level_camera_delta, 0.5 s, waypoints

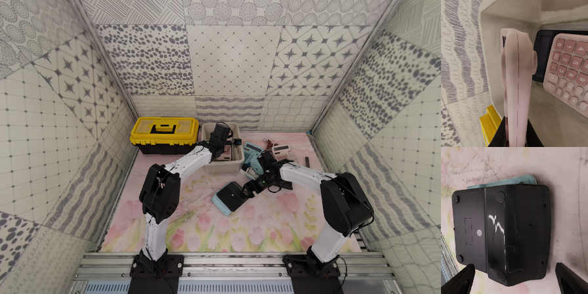R 132 747 328, -60 79 -11, 61 55 57, 91. L -13 631 573, -1 56 83, 1 83 -56, 15. Camera 799, 0 77 63, 100 0 0

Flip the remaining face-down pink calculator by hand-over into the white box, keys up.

R494514500501501499501 L500542507500500501485
